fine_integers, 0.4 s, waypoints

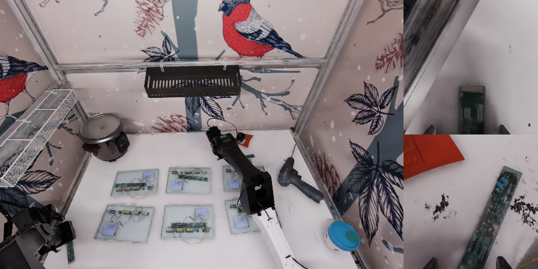R 567 -187 27, 40 -48 -78, -77 -64 0, 46. L 206 491 17, 36 21 -91, 50 -86 0, 46. Camera -48 -31 807, 70 0 -71, 0 -100 -1
56742,-18690,2662,24642,-11585,8723,4591,20629,49080,1722,-28636,-7760,-6233,4600

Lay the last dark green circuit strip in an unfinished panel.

56742,-18690,1262,24696,-11338,8582,4634,20227,48681,1122,-28785,-7604,-6040,4626
